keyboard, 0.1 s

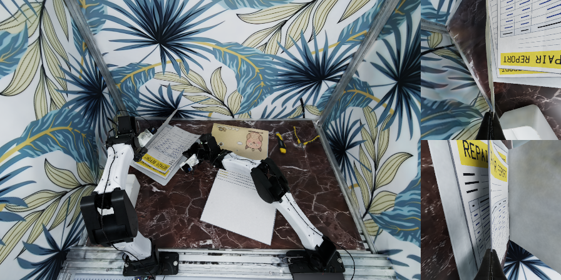R -137 846 579, -83 44 34, -36 -89 27, 1. L -329 705 506, -26 83 50, 69 52 -50, 2. Camera 896, -1 79 62, 100 1 0

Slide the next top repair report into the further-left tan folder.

R> s1 x1 L> x2
